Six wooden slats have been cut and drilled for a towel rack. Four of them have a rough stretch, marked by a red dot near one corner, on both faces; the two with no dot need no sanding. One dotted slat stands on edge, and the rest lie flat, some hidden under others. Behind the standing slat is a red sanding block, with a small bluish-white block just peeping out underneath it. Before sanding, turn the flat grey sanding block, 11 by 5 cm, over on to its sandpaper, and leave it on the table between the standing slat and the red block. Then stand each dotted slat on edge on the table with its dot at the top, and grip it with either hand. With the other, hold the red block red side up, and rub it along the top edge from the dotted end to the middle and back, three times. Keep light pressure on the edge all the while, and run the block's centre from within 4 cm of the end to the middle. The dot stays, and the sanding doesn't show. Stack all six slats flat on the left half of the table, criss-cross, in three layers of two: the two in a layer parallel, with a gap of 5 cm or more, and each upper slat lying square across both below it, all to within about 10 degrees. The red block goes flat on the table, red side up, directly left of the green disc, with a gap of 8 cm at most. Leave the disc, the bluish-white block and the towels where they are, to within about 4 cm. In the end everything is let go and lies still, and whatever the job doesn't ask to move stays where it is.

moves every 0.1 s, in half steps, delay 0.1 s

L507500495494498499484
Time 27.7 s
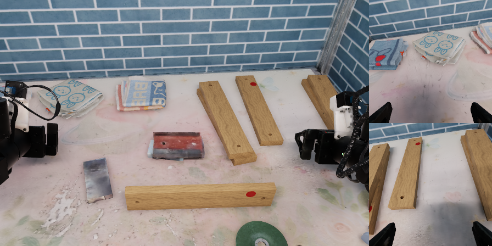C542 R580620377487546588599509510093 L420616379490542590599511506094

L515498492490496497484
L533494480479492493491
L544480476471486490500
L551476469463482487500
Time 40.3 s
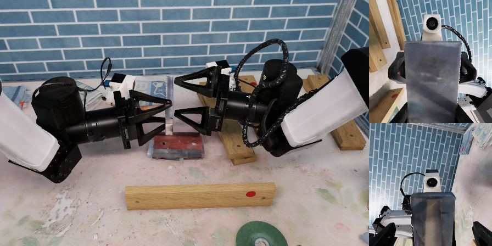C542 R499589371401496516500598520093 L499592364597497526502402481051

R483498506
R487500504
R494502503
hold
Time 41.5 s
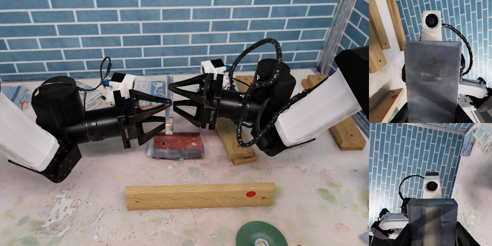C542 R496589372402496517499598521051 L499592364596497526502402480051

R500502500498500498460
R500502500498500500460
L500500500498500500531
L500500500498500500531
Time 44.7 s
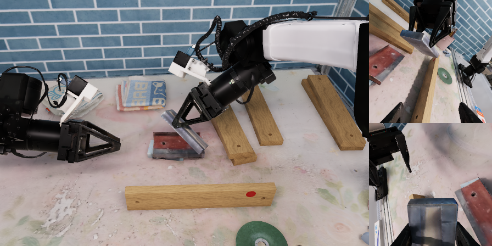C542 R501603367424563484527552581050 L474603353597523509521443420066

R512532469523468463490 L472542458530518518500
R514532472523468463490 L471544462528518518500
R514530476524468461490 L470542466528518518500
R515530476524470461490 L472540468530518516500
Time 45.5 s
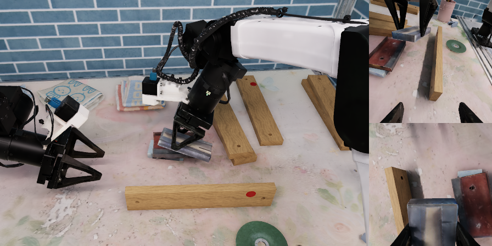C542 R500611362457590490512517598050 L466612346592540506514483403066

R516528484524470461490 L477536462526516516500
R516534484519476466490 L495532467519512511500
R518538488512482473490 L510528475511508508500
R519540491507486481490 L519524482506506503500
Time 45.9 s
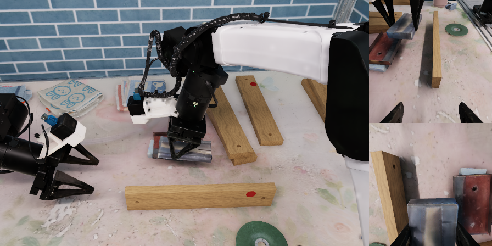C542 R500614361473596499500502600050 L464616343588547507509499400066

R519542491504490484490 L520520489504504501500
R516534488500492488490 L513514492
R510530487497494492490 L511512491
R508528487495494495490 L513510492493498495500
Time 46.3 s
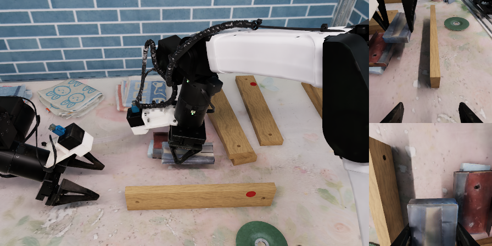C542 R501618362479598503497497600050 L466619343587549507506505400066

R510530485495496495490 L516510490491498495500
R510534483493496495490 L518510488491498495500
R510532483493496495490 L516510490490498497500
R508526483492496497490 L510508489490498497500
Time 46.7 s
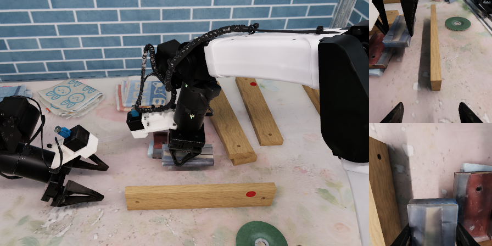C542 R501620362480598503496496600050 L468620343587549508506505400066

R508520483492496497490 L505504491490498497500
R508516483492496497490 L502504488491498495500
R509514481492496497490 L502504486491500495500
R509514481492496497490 L502504484491500495500
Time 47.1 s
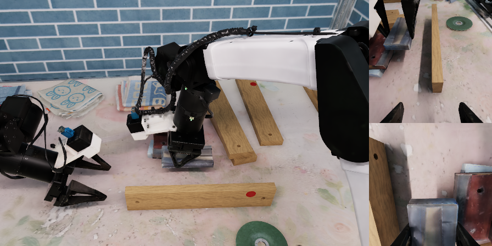C542 R501621362480598504496495600050 L469620344587549508506506400066

R509514481492498497490 L502504484489500494500
R508512483492498497490 L502504484491500495500
R504506486494498499490 L504500488493500495500
R503502490 L503500490493500495500
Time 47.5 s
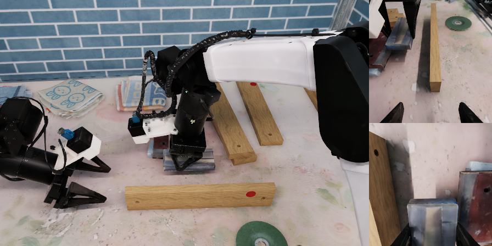C542 R502622361481598502495497600050 L469621342587549508507504400066

R501502490 L503498494495500495500
R501500492
R501500494
R501500496
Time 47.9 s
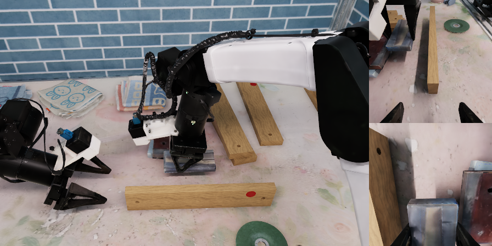C542 R502623360481598501494498600050 L469621342588548507507502400066

hold
hold
hold
hold
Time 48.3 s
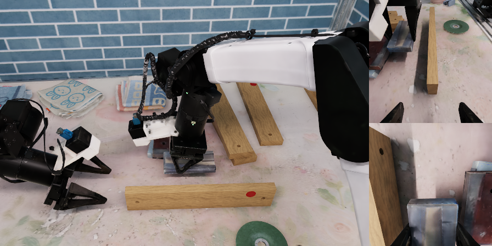C542 R502623360481598500494499600050 L469621342588547507507502400066

hold
hold
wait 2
R500512500
R500524500
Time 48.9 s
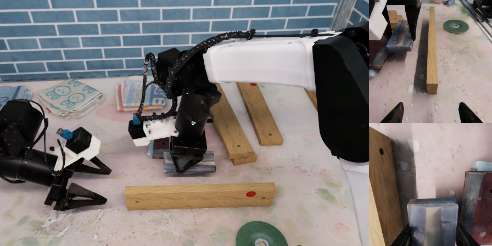C542 R502623360481598500494499600050 L469621342588547506507501400066

R498546502
R493558505
R490558511
R488550512
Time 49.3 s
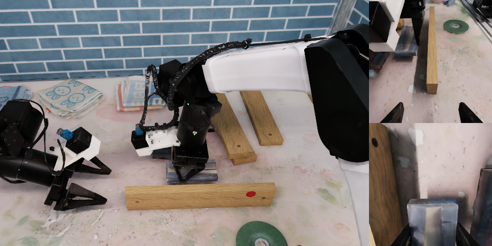C542 R504631358483599497494502600050 L469621342588547506507501400066

R486532516505500505490
R486522516507500505490
R488516512506500503490
R490516511
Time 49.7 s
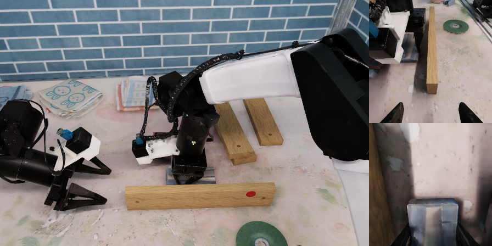C542 R503635358482598498494501600050 L469621342588547506507501400066

R493512509
R493512509
R493512509504500503514
R493512509504500503511
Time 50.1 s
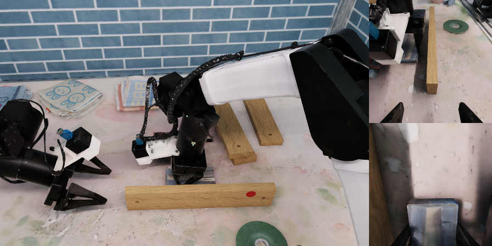C542 R503635359482598499494500600051 L469621342588547506507501400066

R493512509504500503510
R493508507
R495506505
R497502504
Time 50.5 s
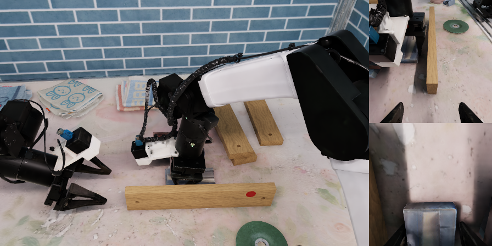C542 R503636359481598500494499600061 L469621342588547506507501400066

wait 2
R495474505
R493446509504500503500
R495408507
R500376502
R505374519501500506526
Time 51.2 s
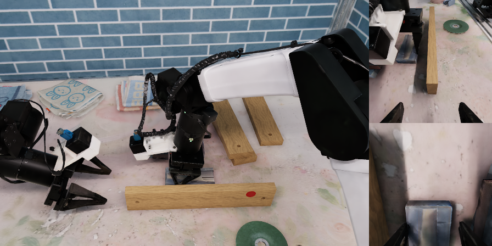C542 R501632361481598500494499600061 L469621342588547506507501400066

R509382536499500510526
R513412552498502514514
R518444557496502514500
R520482547490502511500
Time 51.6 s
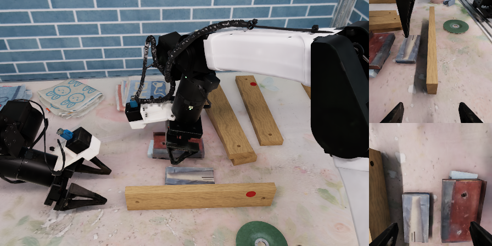C542 R500616370473596505495494600087 L469621342588547506507501400066

R514500532489500509500
R507498523491498509500
R503486519495498509500
R503478519497500510500
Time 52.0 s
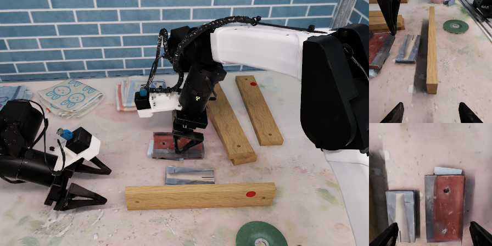C542 R501619375470595501495498600087 L469621342588547506507501400066

R503478519497500508500
R506482517497502506500
R506486517495502505500
R508488515495502505500
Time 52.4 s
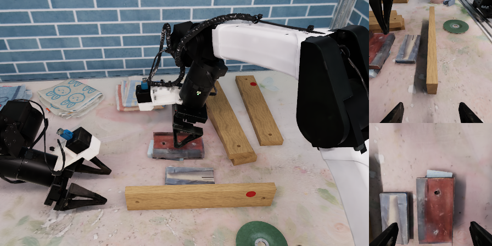C542 R500618378467594501495497600087 L469621342588547506507501400066

R508486513495502505500
R509486507
R508484503
R506484501
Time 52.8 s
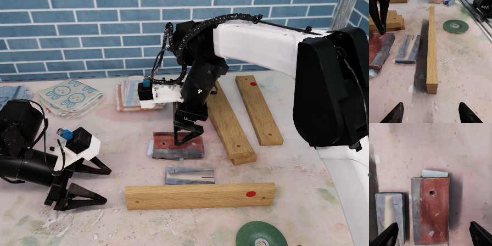C542 R500618380466594501496498600087 L469621342588547506507501400066

R506484501
R508484501
R508486501
R506492499
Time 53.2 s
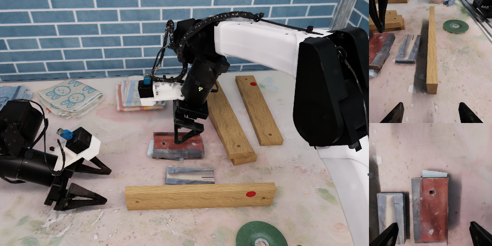C542 R501617380465594500496498600087 L469621342588547506507501400066

R503496496
R498498498
hold
hold
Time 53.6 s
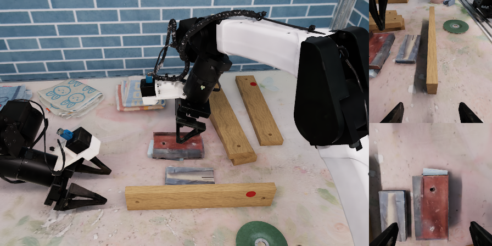C542 R502617380465594499496500600087 L469621342588547506507501400066

hold
R498512502 L510506501
R498528502 L522512501
R498552502 L540522504
R498570500502500500500 L551526509
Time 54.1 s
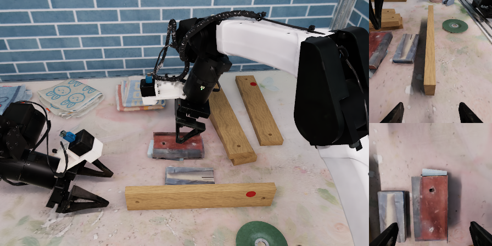C542 R501619380465594499496500600087 L472623340588548504505499400066

R498564502 L546520517504496499500
R495550505 L539514526508494499500
R494536511506502503500 L534508529508494499500
R495534509 L531506526508494497500
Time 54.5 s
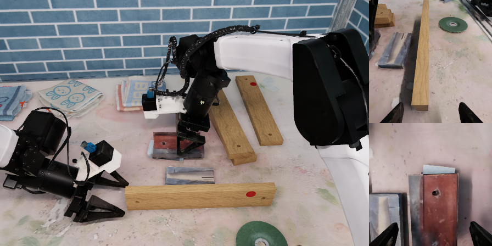C542 R502626379465594499496500600087 L478627339587548503505497400066

R499530506 L525504522508496497500
R500528502 L522502519508496497500
R502528498 L520498519508496499500
R500526498 L520500517508496499500
